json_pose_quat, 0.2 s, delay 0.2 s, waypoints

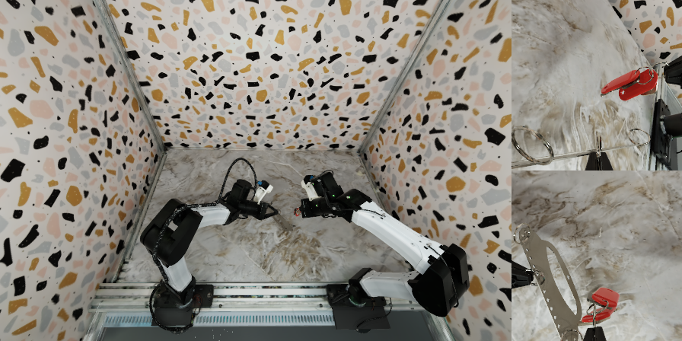R 265 -124 164, 40 33 -85, 25 -94 -25, 2. L 276 -24 117, 8 -91 -41, -62 -37 70, 2. Camera -144 77 874, 64 -3 -76, -1 -100 3
{"right": {"position": [0.265, -0.124, 0.164], "rotation": [0.153, -0.958, -0.094, -0.224], "gripper": 0.002}, "left": {"position": [0.276, -0.024, 0.117], "rotation": [0.502, 0.799, -0.256, 0.210], "gripper": 0.002}}

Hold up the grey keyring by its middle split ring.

{"right": {"position": [0.265, -0.124, 0.163], "rotation": [0.149, -0.958, -0.099, -0.223], "gripper": 0.000}, "left": {"position": [0.264, -0.057, 0.152], "rotation": [0.617, 0.712, -0.217, 0.257], "gripper": 0.000}}
